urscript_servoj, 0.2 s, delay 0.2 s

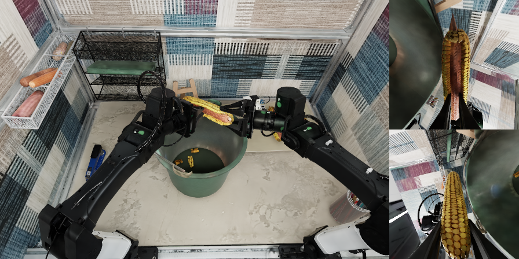R joints 28 80 72 -5 -43 91, 325 -11 351, 32 93 -17, -25 -10 -96, 47. L joints -29 75 76 -22 15 -97, 349 63 345, 66 -66 -36, 41 -9 91, 12. Camera -147 94 885, 62 -2 -79, -2 -100 1
servoj([0.4863, 1.4040, 1.2569, -0.0945, -0.7481, 1.5809]) # right
rq_move(127) # right
servoj([-0.5063, 1.3171, 1.3233, -0.3785, 0.2597, -1.6943]) # left
rq_move(223) # left

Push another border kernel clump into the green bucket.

servoj([0.4906, 1.4043, 1.2621, -0.1064, -0.7602, 1.5824]) # right
rq_move(248) # right
servoj([-0.5021, 1.3752, 1.4370, -0.5200, 0.2693, -1.6726]) # left
rq_move(184) # left
